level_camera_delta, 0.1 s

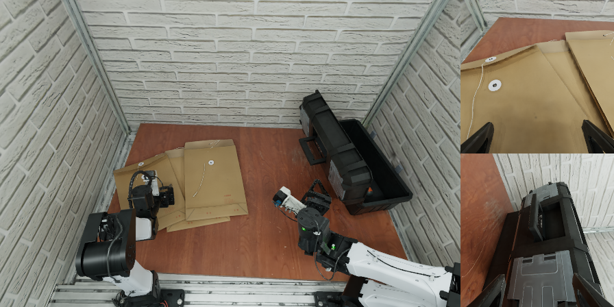R 268 671 397, 28 11 95, 17 -98 7, 70. L -271 830 497, -6 46 89, 100 0 6, 94. Camera 889, 1 78 63, 100 -1 0

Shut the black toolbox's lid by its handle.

R494500532505503493500 L500500500500500500501
